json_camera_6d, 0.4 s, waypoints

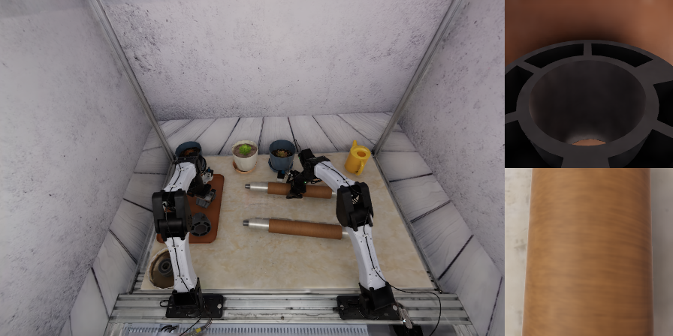R 177 103 1067, -49 51 71, 11 -77 63, 83. L -237 139 1018, 1 63 77, 93 28 -24, 87. Camera 924, -5 -65 -76
{"right": {"position": [0.177, 0.103, 1.067], "rotation": [-0.866, -0.386, -0.318, 0.113, -0.771, 0.627], "gripper": 0.083}, "left": {"position": [-0.237, 0.139, 1.018], "rotation": [0.366, -0.723, 0.586, 0.931, 0.278, -0.238], "gripper": 0.087}}

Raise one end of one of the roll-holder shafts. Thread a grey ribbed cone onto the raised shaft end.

{"right": {"position": [0.178, 0.110, 1.072], "rotation": [-0.872, -0.394, -0.292, 0.132, -0.762, 0.634], "gripper": 0.083}, "left": {"position": [-0.238, 0.150, 1.030], "rotation": [0.367, -0.720, 0.589, 0.930, 0.276, -0.242], "gripper": 0.087}}
